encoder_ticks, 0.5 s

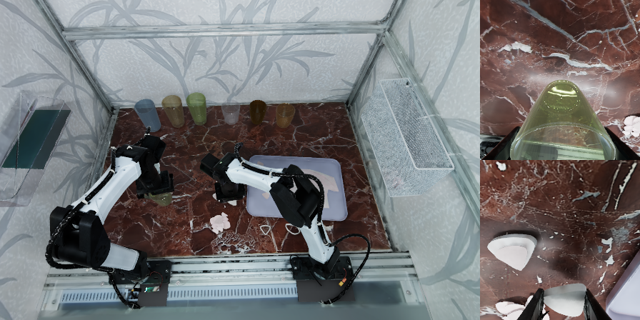R joints 51 120 90 -61 0 42, 248 -1 38, -1 -1 -100, 15 -99 1, 37. L joints -14 85 66 -71 0 -27, 241 243 122, -1 0 -100, 22 -98 0, 72. Camera -132 -36 963, 51 0 -86, -2 -100 -1
2629,3414,3075,1359,2047,2524,37,1888,3013,2799,1245,2046,1744,72

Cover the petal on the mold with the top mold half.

2639,3550,3327,1238,2048,2539,24,1888,3013,2799,1245,2046,1744,52
